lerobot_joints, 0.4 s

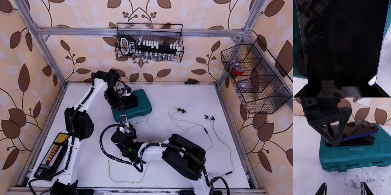R joints 63 114 60 27 49 20, 330 73 112, 93 19 -30, 20 -98 2, 37. L joints -18 142 145 -89 8 36, 460 134 106, 3 -14 -99, -81 -58 5, 71. Camera -118 -47 890, 64 0 -77, 1 -100 0
{"right_j1.pos": 63.3, "right_j2.pos": 114.1, "right_j3.pos": 60.4, "right_j4.pos": 26.6, "right_j5.pos": 48.6, "right_j6.pos": 19.7, "right_grip.pos": 40, "left_j1.pos": -17.8, "left_j2.pos": 142.3, "left_j3.pos": 144.7, "left_j4.pos": -88.9, "left_j5.pos": 7.6, "left_j6.pos": 36.5, "left_grip.pos": 76}

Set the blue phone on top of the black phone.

{"right_j1.pos": 63.2, "right_j2.pos": 114.0, "right_j3.pos": 60.1, "right_j4.pos": 26.7, "right_j5.pos": 48.4, "right_j6.pos": 19.6, "right_grip.pos": 40, "left_j1.pos": -18.3, "left_j2.pos": 142.7, "left_j3.pos": 142.6, "left_j4.pos": -84.4, "left_j5.pos": 5.3, "left_j6.pos": 30.9, "left_grip.pos": 33}
